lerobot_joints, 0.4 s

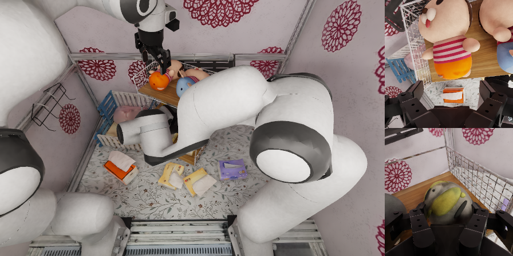R joints 23 3 36 -130 -58 95 100, 396 -45 285, 57 -68 -46, -80 -58 -12, 57. L joints -2 -15 -25 -99 4 93 -32, 446 80 543, 19 11 -97, -62 -76 -21, 85. Camera -140 -48 878, 65 -2 -76, -2 -100 1
{"right_j1.pos": 23.3, "right_j2.pos": 3.1, "right_j3.pos": 36.1, "right_j4.pos": -130.3, "right_j5.pos": -58.3, "right_j6.pos": 94.6, "right_j7.pos": 99.7, "right_grip.pos": 66, "left_j1.pos": -2.3, "left_j2.pos": -15.1, "left_j3.pos": -25.0, "left_j4.pos": -99.2, "left_j5.pos": 4.4, "left_j6.pos": 92.6, "left_j7.pos": -32.0, "left_grip.pos": 100}

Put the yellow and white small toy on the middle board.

{"right_j1.pos": 23.3, "right_j2.pos": 2.9, "right_j3.pos": 36.0, "right_j4.pos": -132.0, "right_j5.pos": -60.0, "right_j6.pos": 95.8, "right_j7.pos": 102.5, "right_grip.pos": 96, "left_j1.pos": -2.3, "left_j2.pos": -15.1, "left_j3.pos": -25.0, "left_j4.pos": -99.2, "left_j5.pos": 4.4, "left_j6.pos": 92.6, "left_j7.pos": -32.0, "left_grip.pos": 100}
